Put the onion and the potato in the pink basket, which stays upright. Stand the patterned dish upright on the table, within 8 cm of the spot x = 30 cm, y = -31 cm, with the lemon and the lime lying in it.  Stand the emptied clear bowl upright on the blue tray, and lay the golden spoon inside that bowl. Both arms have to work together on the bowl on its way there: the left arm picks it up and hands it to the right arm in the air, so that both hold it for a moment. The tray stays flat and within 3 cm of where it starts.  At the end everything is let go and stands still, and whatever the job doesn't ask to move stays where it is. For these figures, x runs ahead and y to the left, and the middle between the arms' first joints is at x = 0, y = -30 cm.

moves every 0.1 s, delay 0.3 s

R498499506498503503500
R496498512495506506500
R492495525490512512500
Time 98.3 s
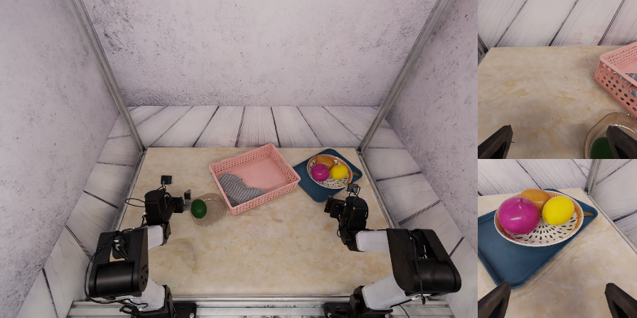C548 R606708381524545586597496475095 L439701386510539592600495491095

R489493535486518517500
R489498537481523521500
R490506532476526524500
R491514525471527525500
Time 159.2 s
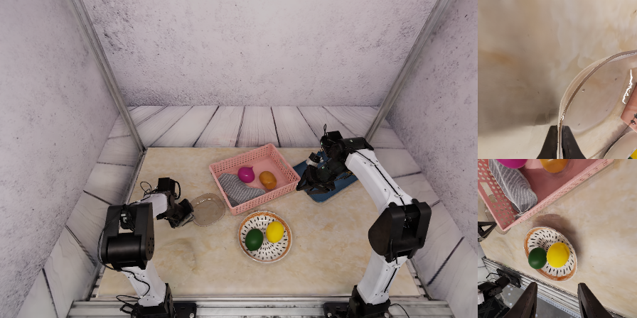C548 R558679371453588501588547493040 L454724367540588524574453548002

L496480492
L492459484
L489442478
L492432474502502499500
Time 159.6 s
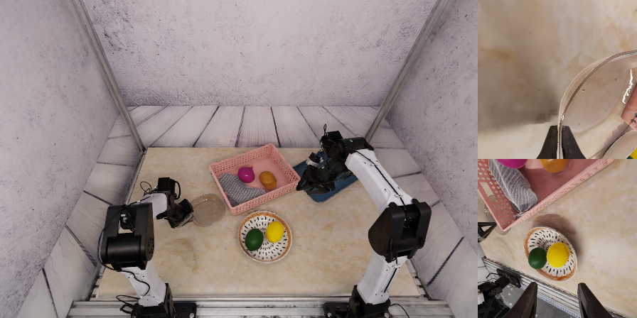C548 R558679371453588501588547493040 L454723365539589523574454549002

L499431469501505499500
L523444467498510499500
L542456467496514498500
L563472479495518498500
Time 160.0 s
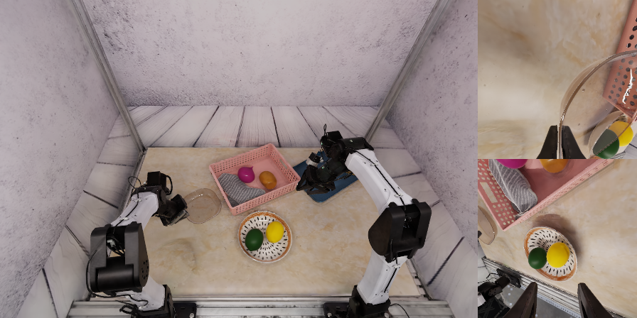C548 R558679371453588501588547493040 L451705361538588527574453547002

L571482492495519498500
L572492509497518499500
L571500520497516499500
L569506528498515500500
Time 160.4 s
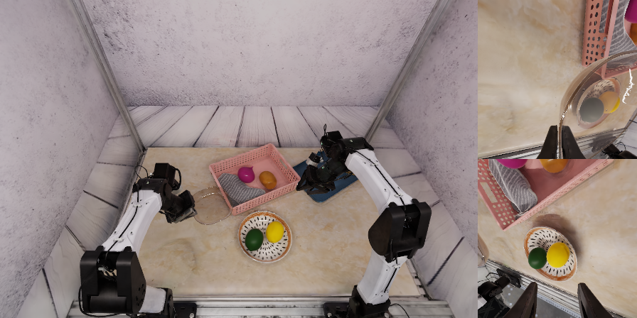C548 R558679371453588501588547493040 L465690353542588520582453534002

L570507533500515499500
L569507536501515499500
L567508535501515499500
L558509530500514499500
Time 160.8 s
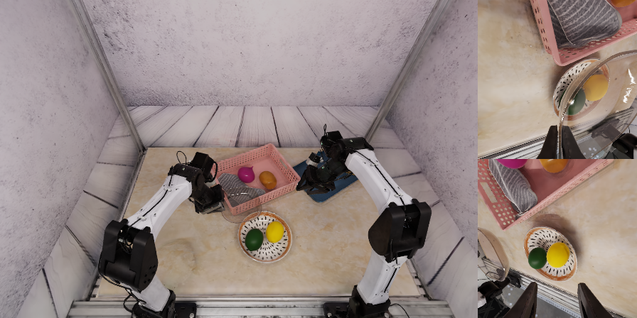C548 R558679371453588501588547493040 L490689358545589507587454517002

L549509523500513499500
L534509514499510500500
L525508508498508500500
L514507503498506500500
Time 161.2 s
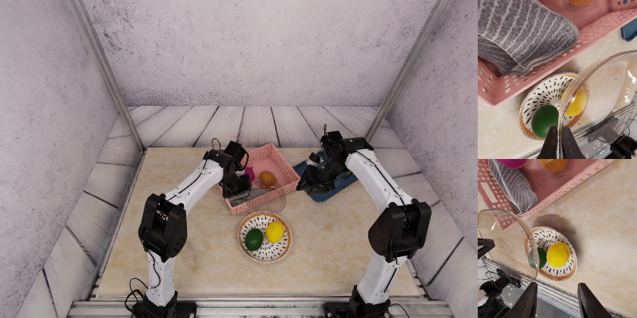C548 R558679371453588501588547493040 L511690370546589502589454502002

L507507501498504499500
L503507499498503499500
L503507500499503499500
L504507501499503498500
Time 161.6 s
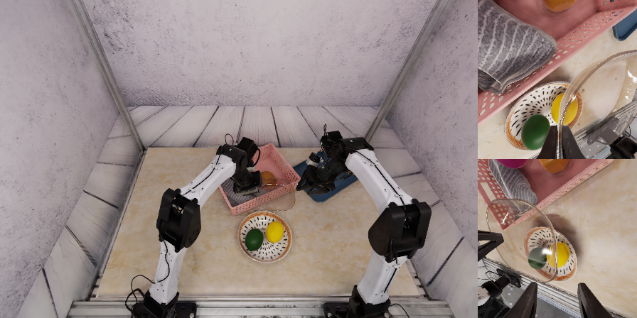C548 R558679371453588501588547493040 L519691373546589499589454497002

L504506502499502498500
L504506502
L504504502
L503501502
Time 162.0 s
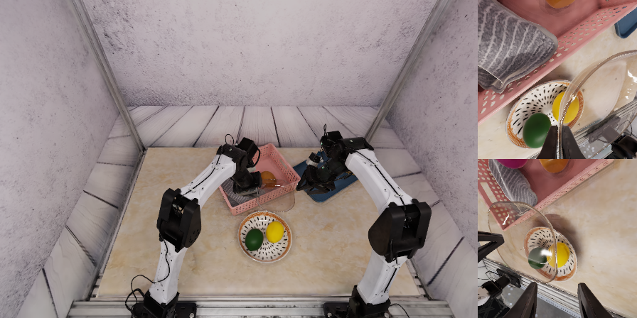C548 R558679371453588501588547493040 L518691372545589497589455496002

L503498502
L502498502
L501498501
hold
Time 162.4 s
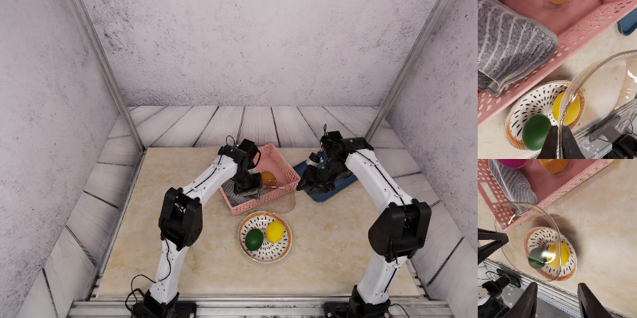C548 R558679371453588501588547493040 L519693372546589496589454495002

hold
hold
R497509501500500500495
R495518503500500500495
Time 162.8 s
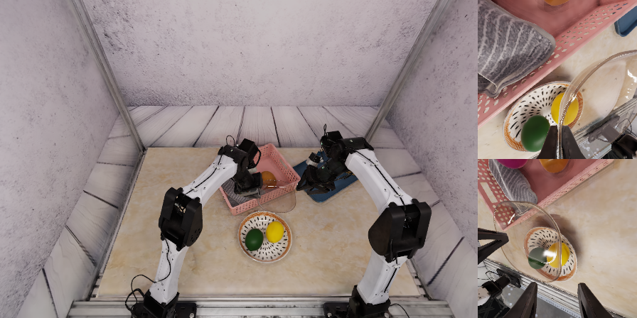C548 R558679371453588501588547493040 L520693373547588496588453495002

R492526503500500500494
R490528504500500500494
R487526505
R486524505
R487521504
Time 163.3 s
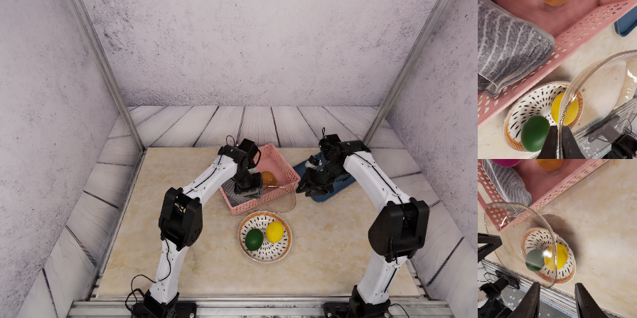C548 R558684371453588500588547492033 L520693373547588496588453495002

R489519504
R492513503
R495509502
R497506501
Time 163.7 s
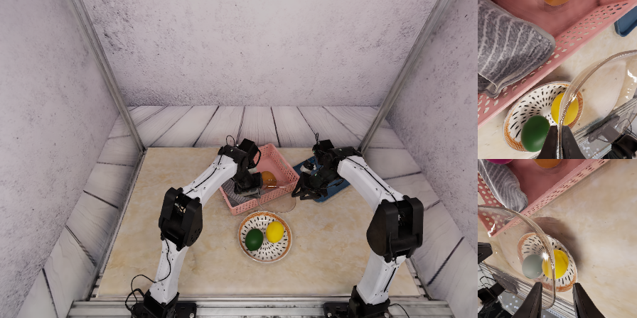C548 R555690372453588500588547492030 L520693373547588496588453495002

R497506500
R497506499500500500495
R497506498500500499495
R498505498500499499494
